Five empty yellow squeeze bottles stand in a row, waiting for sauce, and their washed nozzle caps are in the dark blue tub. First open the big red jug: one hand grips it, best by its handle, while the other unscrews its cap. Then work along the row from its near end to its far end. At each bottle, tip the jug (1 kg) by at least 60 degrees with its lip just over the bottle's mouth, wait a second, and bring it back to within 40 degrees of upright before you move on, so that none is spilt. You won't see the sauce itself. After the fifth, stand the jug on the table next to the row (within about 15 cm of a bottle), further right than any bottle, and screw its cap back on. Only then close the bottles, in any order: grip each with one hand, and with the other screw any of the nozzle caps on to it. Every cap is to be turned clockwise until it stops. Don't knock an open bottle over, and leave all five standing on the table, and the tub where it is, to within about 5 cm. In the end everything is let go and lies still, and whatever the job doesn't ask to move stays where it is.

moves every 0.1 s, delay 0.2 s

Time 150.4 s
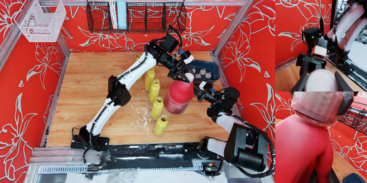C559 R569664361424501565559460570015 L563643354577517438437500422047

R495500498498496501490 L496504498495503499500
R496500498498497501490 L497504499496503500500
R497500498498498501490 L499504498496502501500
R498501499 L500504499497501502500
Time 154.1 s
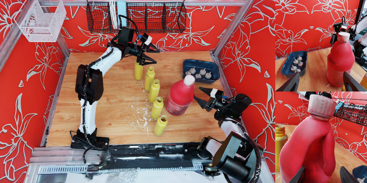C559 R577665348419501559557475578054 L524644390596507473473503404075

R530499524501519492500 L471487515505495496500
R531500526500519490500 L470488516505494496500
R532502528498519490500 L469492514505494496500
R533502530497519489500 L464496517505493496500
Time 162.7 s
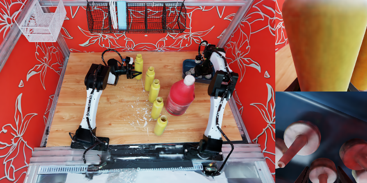C559 R610716413498599510598500520042 L506699411600497506506498400056

R499500500500500500506 L500501500499500500494
L500501500499500500495
hold
hold
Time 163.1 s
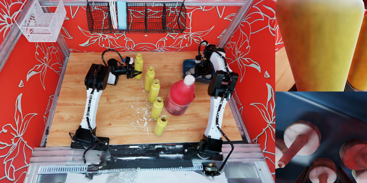C559 R610716413498599510598500520042 L506699412600497506506498400050

L500501500500500500506
R499495499 L500498500499500500500
R499490499 L501496500
R498475498501499500500 L503490501500500501500
R497460498502497500500 L504484502501499502500
R498459499503497500500 L504483502
R492454498505490499500 L512481502506498505500
R484454494505483498500 L519480502513498507500
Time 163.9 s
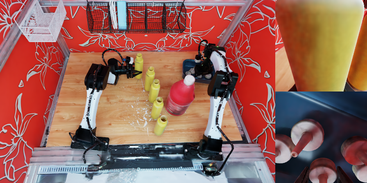C559 R609711413497599511598500521042 L507699412600499507507496400049

R485456494505485498500 L518480501513499506500
R479448496507482498500 L521480501516500506500
R476446496509480498500 L522481503519500506500
R481454495507483499500 L517481503518500505500
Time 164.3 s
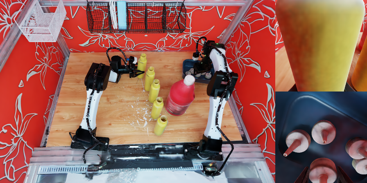C559 R603705412496599512594499535042 L512699412600505508507504400049

R477453493508481499500 L521483501519500506500
R474452494509480499500 L522486501519500506500
R479457493508483498500 L519486501517500505500
R475454494509481498500 L521489501517500506500
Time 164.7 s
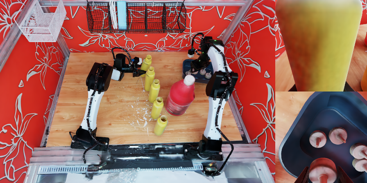C559 R595698411494599515586498551042 L518699413599510508506519402049

R472453493509480498500 L522492501517500507500
R477458493508483499500 L519493501515500506500
R474457491509482499500 L518491498512501504500
R473454490510480499500 L516489497510502501500
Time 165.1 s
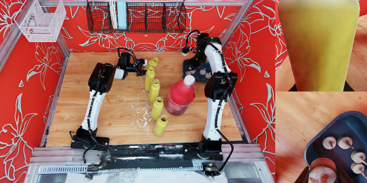C559 R585690410492598519575493566042 L525699414598515510505533406049

R478457490509483499500 L513488497507502500500
R474455491510481499500 L509488497506502499500
R472456489510480499500 L505488498504502499500
R477460490509483499500 L502489499504502499500
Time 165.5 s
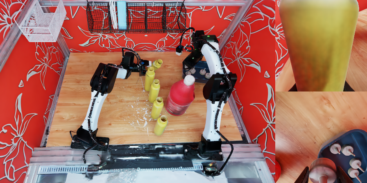C559 R576684408489597522562489578042 L529699413598517510503538408049

R473456489511482500500 L501489500503502499500
R472454488512481500500 L501488500504502499500
R477458489511483500500 L502488499504502498500
R473459487511482500500 L501490499503502498500
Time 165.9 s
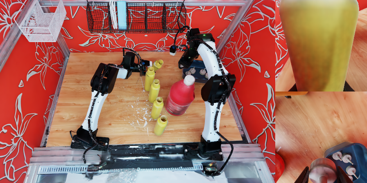C559 R567679405486596524548485586042 L529699414598517510503539408049

R471461486510481500500 L501490499502502498500
R477465487509483500500 L501491499502502498500
R477464488509484500500 L501492498
R480463490510485500500 L501494498
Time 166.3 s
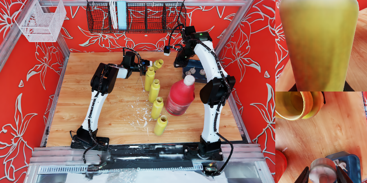C559 R557673402481594527532480593042 L530698414598517510503540408049

R481461491511487501500 L500495499
R483463492511488501500 L500496499
R489465493510491501500 L500496500
R492466495509493502500 L500497500
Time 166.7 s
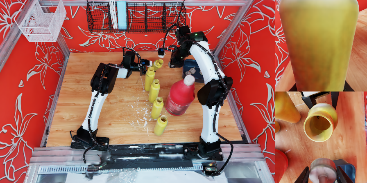C559 R548670399478594527516477596042 L530697413598515509502541409049

R494467496509494502500 L500497500
R494468496509494502500 L500497500
R493470495508494502500 L500497500
R493470495509494502500 L500498500
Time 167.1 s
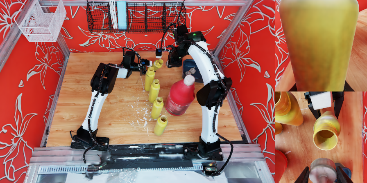C559 R546669398476593528511474596042 L530697413598515509501541409049

R493469496509495502500 L500497500
R494469497509496502500 L500498500
R497470498514475495500 L500498500
R499471499520454487500 L500498500
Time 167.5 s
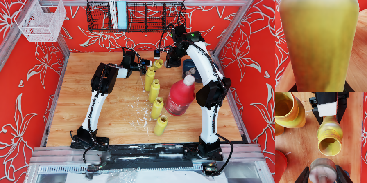C559 R543668397475593528506473596042 L530697413598515509502541409049

R500472499524437481500 L500498500
R502476498526429477500 L500498500
R502478497520447482500 L500498500
R502480497514466489500
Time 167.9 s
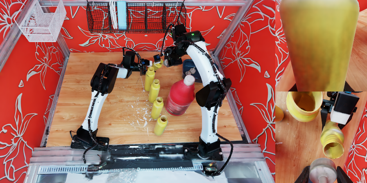C559 R542666397474592529457462582042 L530697413598515509502541409049

R502480497509483495500
R502480497507491498500
R503480498506495500500
R503481497505497500500
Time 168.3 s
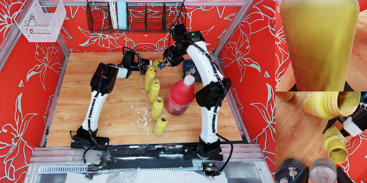C559 R542666396474592529433461564042 L530696413598515509502541409049

R503481497505499501500
R503483497504500501500
R502487498
R502495499
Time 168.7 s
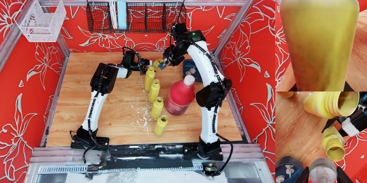C559 R543663396473591532431459560042 L530696413598515509502541409049

R501502501
R501505501
R501504501
R501504501
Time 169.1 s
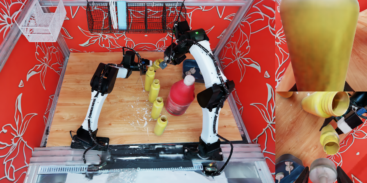C559 R543660395473590533431457559042 L530696413598515509502541409049

R500504501
R500504501
R500504501
R500504501
R500504501
R500504501
R500503501
R500503501
R500503501
R500503501
R500503501
R490505502499500502508
R481506503499499504500
R478507505500498505500
R475505505501497506500
R480502506502498505500
R487503505501499504500
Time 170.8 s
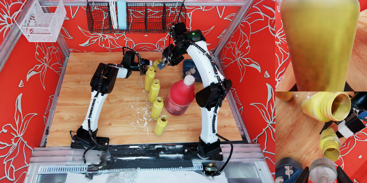C559 R540663396471591531432458560042 L530696413598515509502541409049

R490507506
R492510506
R491512506
R491513506
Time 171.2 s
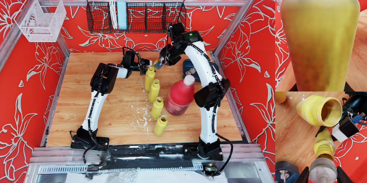C559 R537664398469589532433455559042 L530696413598515509502541409049

R491512507
R492512507
R495512507 L500498499
R496512506
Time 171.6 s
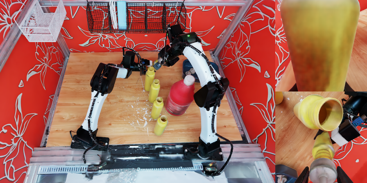C559 R535667399467589531433455559042 L530697414598516510503541409049

R496510506 L500498499
R496510505498507503500 L501497499
R497509504496514506500 L502496499
R497508504494521510500 L502496499
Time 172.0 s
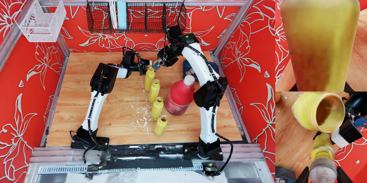C559 R534668400467589532434454559042 L529697414598517510503539408049

R498506503493524511500 L503493498503502498500
R498505502492526512500 L504493498504502498500
R499505502492527513500 L504493498504502498500
R499506503492528513500 L504493498503502498500
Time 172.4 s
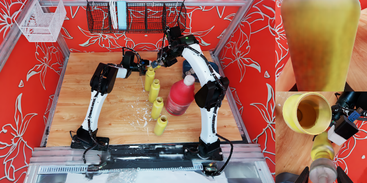C559 R534669400465588534448452571042 L529698414598517510503538408049

R499506503492528512500 L503494498
R500506503491527512500 L503496498
R500505503492527512500 L503496498
R501505502492527512500 L503497498
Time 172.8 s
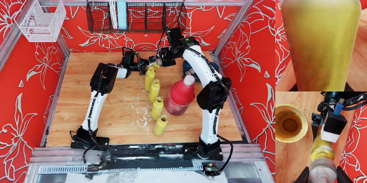C559 R533669401463586536479454586042 L529697414598516511503540409049

R501504502492527512500 L502497498
R501504502492527511500 L502497498
R500504503492527512500 L501498499
R500505503492527511500 L501498499
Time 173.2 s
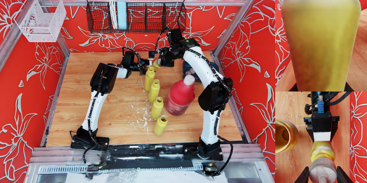C559 R533669401463584539503460591042 L529697414598516510503541409049

R500505503493528511500 L501498499
R500505503493528511500
R500505503493528511500
R500506503493528511500
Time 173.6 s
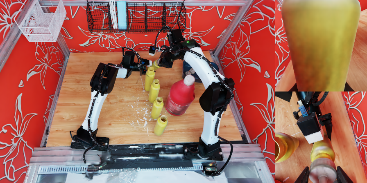C559 R533668402463583542534471589042 L529697414598516509502540409049

R500506503493528511500
R500506503493528512500
R500507503492528512500
R499506503492527512500
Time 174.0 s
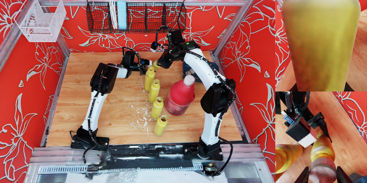C559 R533668402464582545559483579042 L529696414598515509502541409049

R499507503492527511500
R500506503493528511500
R500505503493528511500
R500505503493528512500
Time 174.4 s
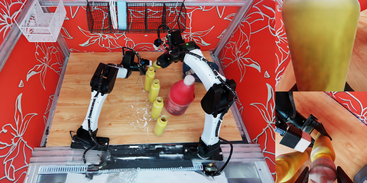C559 R533668402466582546576495565042 L529696413598515508502540408049

R500504502493528512500
R500504502495521509500
R499504502497514505500
R499504502499508502500
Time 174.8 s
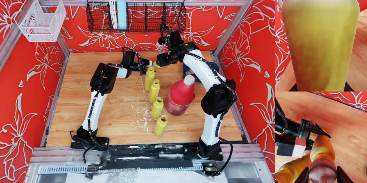C559 R534668403470582548590509542042 L530696413598515508501540409049

R499504502500505501500
R499504502500503500500
R499505502
R499504502
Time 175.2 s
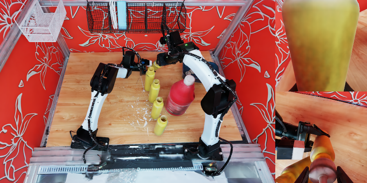C559 R534668403470582548592512537042 L530696413598515508501541409049

R499504502
R499504501
R499504501
R500504501
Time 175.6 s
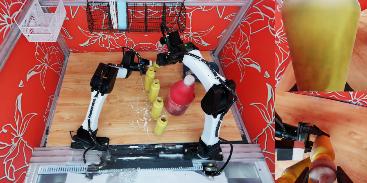C559 R534668403471582549593512535042 L530696414598516509502541409049

R500503501
R500503500
R500503500
R500503500
R500503500
R500503500
R500503500
R500503500498507503500
R501502500496514506500
R501502500494520509500
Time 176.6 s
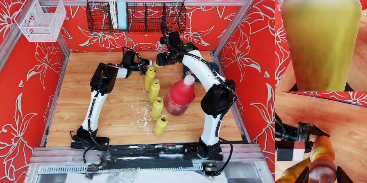C559 R534668403471582550593512534042 L529696414598516510502541409049

R501502500493523511500
R502502500492525512500
R502501499491526513500
R503501499491527514500
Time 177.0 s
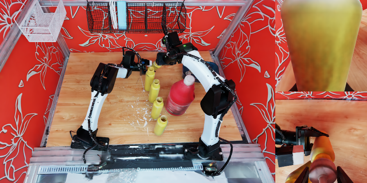C559 R534668403474582551597521516043 L530696413598516509502541409049

R503500500491528513500
R504500500491528513500
R504500500490529513500 L499501503
R504501501491529514500 L499501504
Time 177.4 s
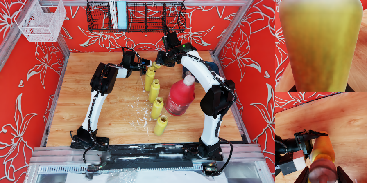C559 R534668403476582551595531495043 L530696413599515508501541409049

R503501501491528513500 L498502504
R503501501491528513500 L498502504
R503500501491529513500 L498502504
R504500501490529513500 L498502504
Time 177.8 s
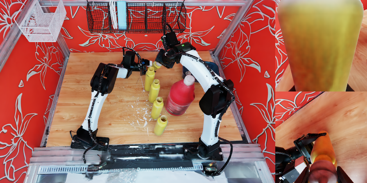C559 R535668403479584551586541469043 L530696413599515507500541409049

R505500501491529513500 L498502504
R505500500491529513500 L498502504
R506500499491529513500 L498502503
R505499499491528512500 L498502502
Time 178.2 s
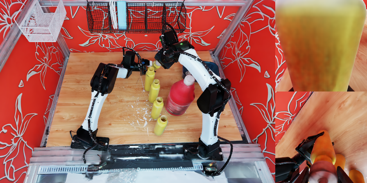C559 R535669403481585549567547443042 L530696413599515508501541409048

R505499499491529512500 L498502502
R506498499491529512500 L499502502
R506498499491529513500 L499502502
R506498498491529513500 L499502502
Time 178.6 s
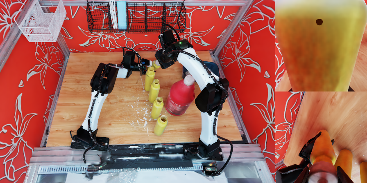C559 R535669403483587546546549426043 L530696413599515508501541409048

R506497498491528512500 L499501501
R506496498491528512500
R506496498491529513500
R506496498494522510500
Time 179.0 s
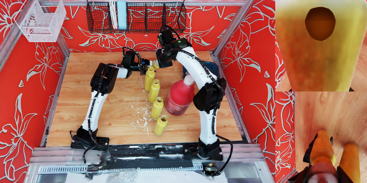C559 R535670403485589544521546414043 L530696413598515509502541409048

R506496498496514506500
R505495498497507503500
R505495498498504502500 L500502499
R505495498498503501520 L500502499
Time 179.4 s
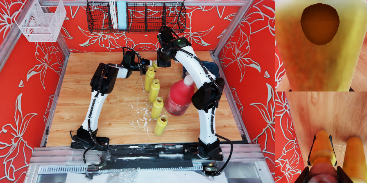C559 R535670402485589542503543410042 L530696413598515509502542409048

R504495498499502501520 L500502499
R503494498499500500512 L499503499
R503492499 L499503499499500501506
R502493500 L499503499
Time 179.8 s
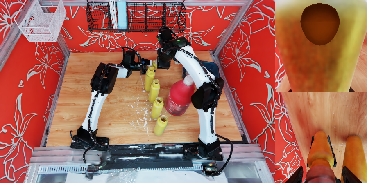C559 R536671402486590541499541409061 L530695414599515509502542409048

R502497500 L500503498
R504494497500498499495 L499503499
R505488495501498500495 L499503499
R513481492501493497494 L499503499
